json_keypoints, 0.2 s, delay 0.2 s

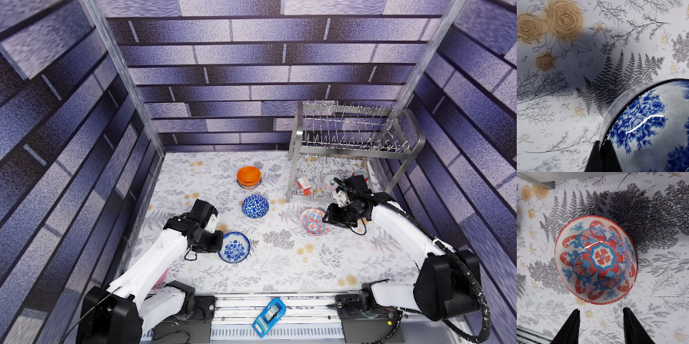R 262 -210 119, 23 33 -91, -9 -93 -36, 37. L 178 202 93, 14 -30 -94, -9 -95 29, 4. Camera -130 56 884, 64 0 -77, -1 -100 -1
{"right": {"points": [234.3, -250.6, 228.5, 264.3, -183.8, 129.2, 259.1, -237.1, 108.4]}, "left": {"points": [160.5, 238.0, 206.4, 176.6, 190.0, 96.9, 178.7, 213.2, 89.8]}}

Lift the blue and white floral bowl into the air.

{"right": {"points": [210.4, -190.8, 266.4, 241.3, -130.5, 163.2, 233.2, -184.7, 145.2]}, "left": {"points": [175.7, 208.6, 236.5, 193.0, 160.4, 127.5, 194.5, 179.3, 121.2]}}
